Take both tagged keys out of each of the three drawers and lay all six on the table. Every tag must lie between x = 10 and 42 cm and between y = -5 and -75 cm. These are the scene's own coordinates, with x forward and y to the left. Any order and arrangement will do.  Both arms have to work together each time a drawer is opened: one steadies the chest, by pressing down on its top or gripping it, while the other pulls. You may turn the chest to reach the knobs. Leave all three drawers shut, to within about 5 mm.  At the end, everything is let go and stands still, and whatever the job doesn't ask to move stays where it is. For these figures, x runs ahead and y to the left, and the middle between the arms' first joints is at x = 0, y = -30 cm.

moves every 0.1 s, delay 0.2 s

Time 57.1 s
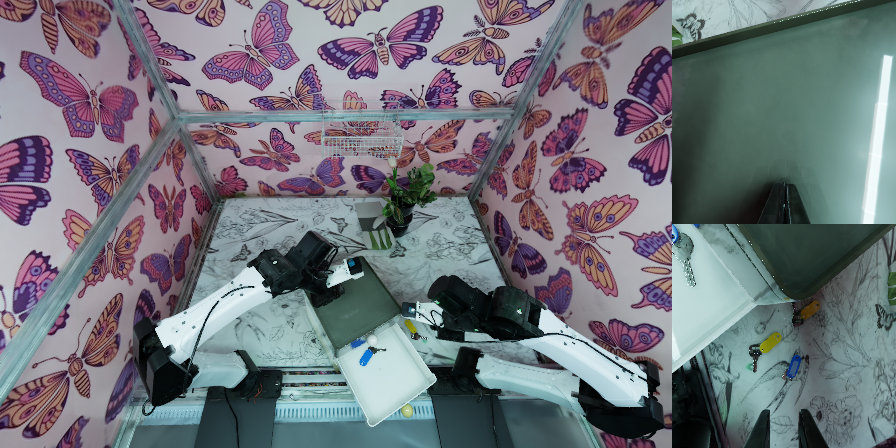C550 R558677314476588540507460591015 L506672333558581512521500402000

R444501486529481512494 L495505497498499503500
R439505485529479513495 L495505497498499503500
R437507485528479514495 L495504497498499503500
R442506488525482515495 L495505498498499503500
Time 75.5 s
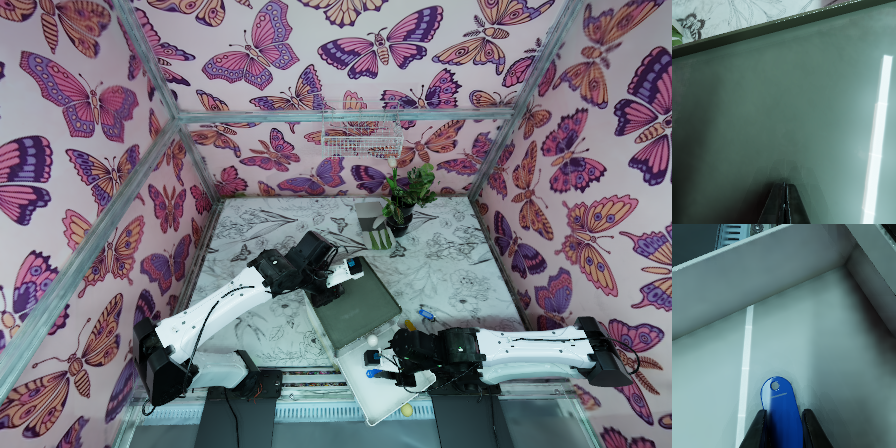C550 R528705291439579498497500600023 L506672333558581512521500402000

R494488501500500503500 L495505497498499503500
R492488501501500504500 L495505497498499503500
R492488501501500505500 L495505498498499503500
R491488501501500505500 L495505498498499503500
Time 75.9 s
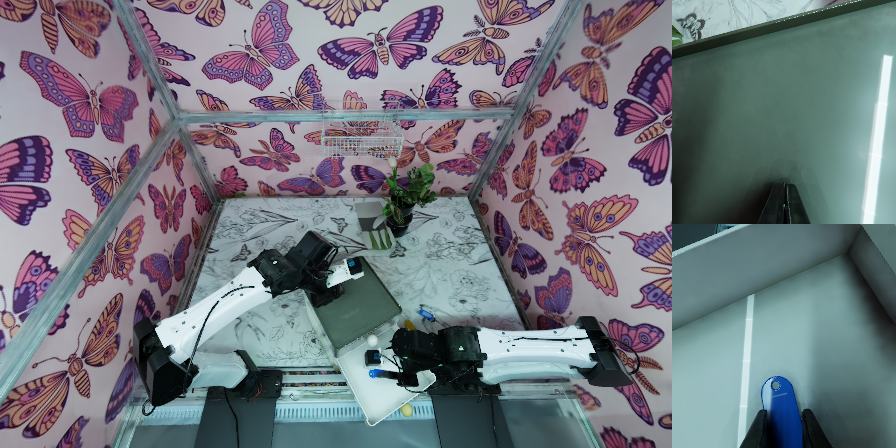C550 R529705291441581498497500600023 L506672333558581512521500402000

R491488501500500505500 L495505497498499503500
R491490501500500504500 L495505497498499503500
R492491501500500504500 L495505497498499503500
R494494500500500504500 L495505497498499503500
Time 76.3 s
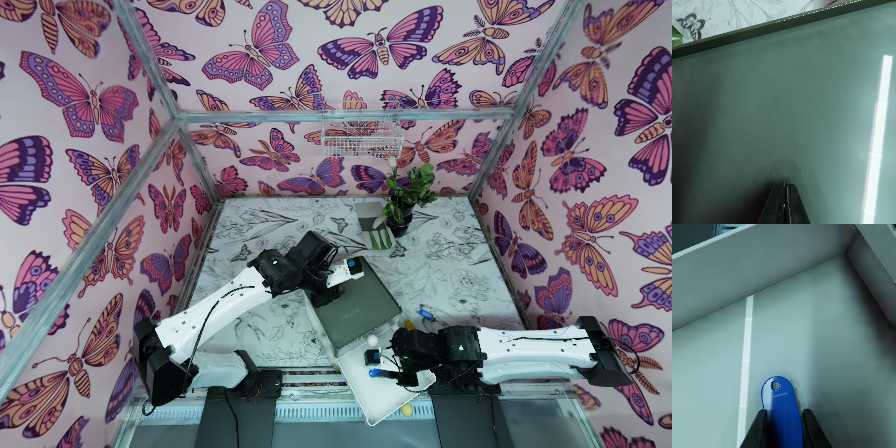C550 R528704292440580498497500600023 L506672333558581512521500402000

R495495500500500503500 L495505497498499503500
R496496499 L495505497498499503500
R497497500 L495505497498499503500
R498497500 L495505497498499503500
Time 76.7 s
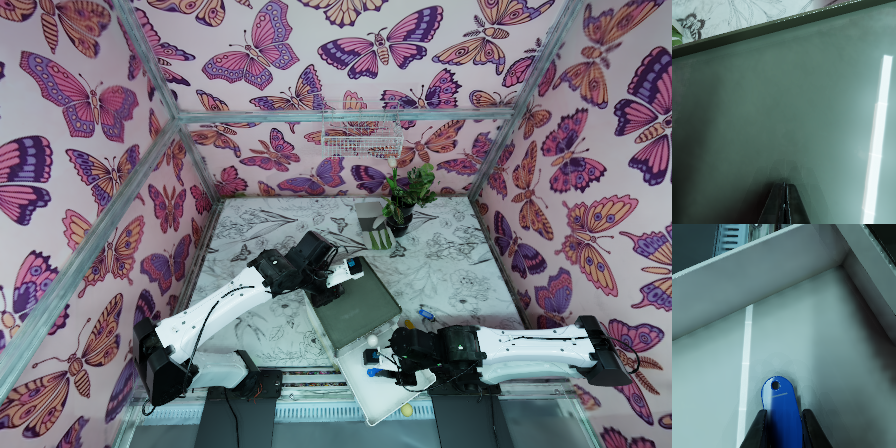C550 R527703292439579499497500600023 L506672333558581512521500402000

R499498500 L495504498498499503500
L495505497498499503500
L495505497498499503500
L495504497498499503500
